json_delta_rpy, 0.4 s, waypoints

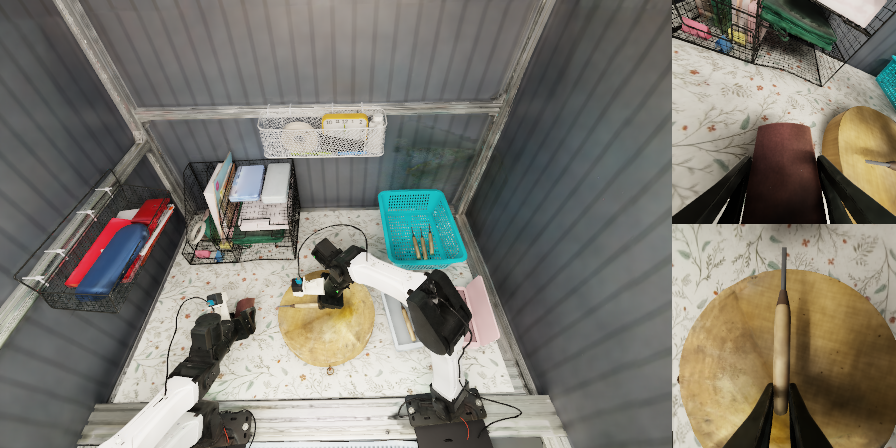R 282 1 89, -5 40 -91, 100 -5 -7, 14. L 279 246 79, 83 -16 -54, 2 -95 31, 66. Camera -100 -36 899, 65 -3 -76, -8 -100 -3

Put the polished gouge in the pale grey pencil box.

{"right": {"position": {"x": -30.5, "y": -59.9, "z": 10.4}, "rotation": {"roll": -1.9, "pitch": -1.8, "yaw": -20.4}, "grip": 0.00}, "left": {"position": {"x": 2.8, "y": -3.2, "z": 6.9}, "rotation": {"roll": -0.2, "pitch": -0.7, "yaw": -0.9}, "grip": 0.56}}
